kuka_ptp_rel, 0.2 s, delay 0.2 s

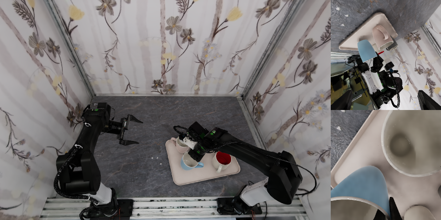R joints 42 85 63 -55 -1 -8, 222 -99 108, 15 16 -98, 76 -65 1, 7. L joints 5 89 75 -73 63 -61, 284 181 229, 8 -88 -47, 87 -17 46, 93. Camera -130 70 900, 63 -3 -77, -2 -100 2

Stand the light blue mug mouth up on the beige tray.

R: PTP_REL {A1 -0.05, A2 0.28, A3 0.36, A4 -0.21, A5 -0.01, A6 -0.47}
R: GRIP(0.0)
L: GRIP(93.6)
